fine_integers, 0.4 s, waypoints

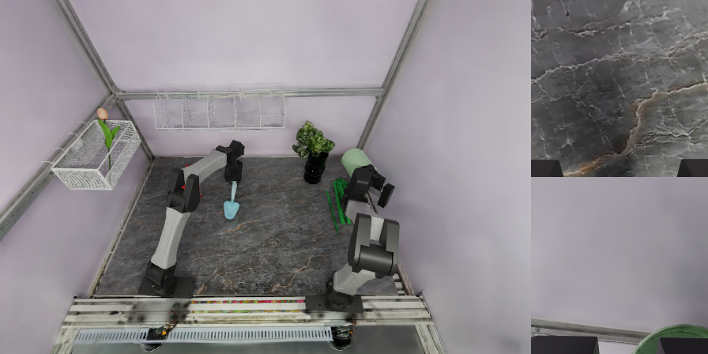R 455 -458 217, 67 -74 -7, -17 -7 -98, 7. L 481 130 18, 35 1 -94, 0 -100 -1, 21. Camera -180 -79 875, 64 5 -77, 7 -100 -1
45521,-45751,21655,-9014,18439,-18423,683,48099,12975,1842,-30810,-6,-5541,2114

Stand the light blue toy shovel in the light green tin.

39918,-42208,21844,-14315,16746,-19059,0,43687,11678,8128,-30876,616,-7208,0
